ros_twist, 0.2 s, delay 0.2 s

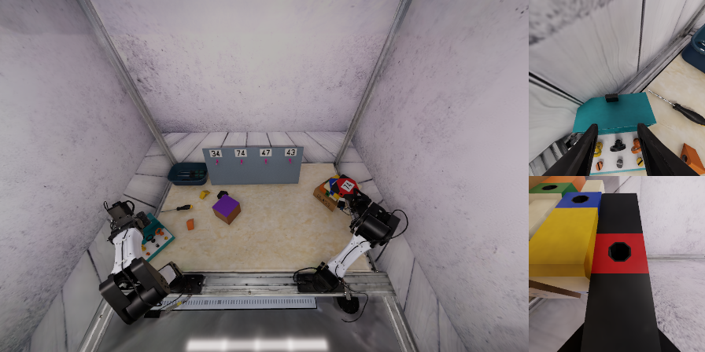R 397 -545 141, 100 4 -1, 1 -2 100, 30. L 221 524 155, 46 54 -71, 74 -68 -4, 50. Camera -142 -67 893, 66 0 -75, 0 -100 0

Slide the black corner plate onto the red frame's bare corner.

right_twist: {linear: {x: 0.000, y: 0.000, z: 0.000}, angular: {x: 0.00, y: 0.00, z: 0.00}}
right_gripper: {position: 0.000}
left_twist: {linear: {x: 0.103, y: -0.102, z: 0.003}, angular: {x: 0.31, y: 0.53, z: -1.19}}
left_gripper: {position: 0.050}
